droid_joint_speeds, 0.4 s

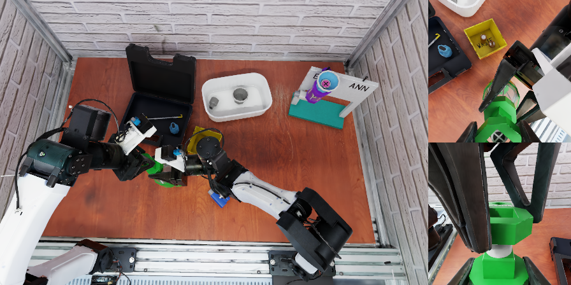R joints 47 106 57 36 -44 -6, 250 136 196, -4 99 -16, 100 3 -5, 44. L joints -17 77 81 -70 25 21, 258 148 254, 21 -51 -83, -72 -66 22, 42. Camera 67 -30 911, 34 0 -94, 2 -100 1

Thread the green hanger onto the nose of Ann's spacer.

[0.00, 0.00, 0.00, 0.00, 0.00, 0.00, 1.00, -0.04, -0.03, -0.15, 0.14, -0.02, -0.04, 1.00]
